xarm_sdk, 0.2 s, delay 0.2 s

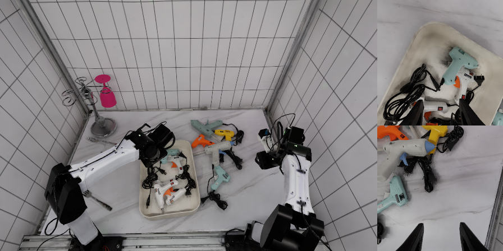R 286 -375 172, 47 13 -87, 26 -96 0, 47. L 317 83 151, 41 5 -91, 55 -81 20, 47. Camera -134 -61 891, 65 0 -76, -1 -100 -1
right.set_servo_cartesian([286.1, -374.9, 171.9, -179.7, -29.4, 15.1])
right.set_gripper_position(426)
left.set_servo_cartesian([317.5, 83.0, 151.3, 167.6, -21.5, 38.5])
left.set_gripper_position(426)

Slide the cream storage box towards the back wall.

right.set_servo_cartesian([286.3, -374.9, 172.0, -179.8, -29.5, 15.1])
right.set_gripper_position(431)
left.set_servo_cartesian([371.1, 101.2, 130.0, 180.2, -24.1, 40.4])
left.set_gripper_position(431)
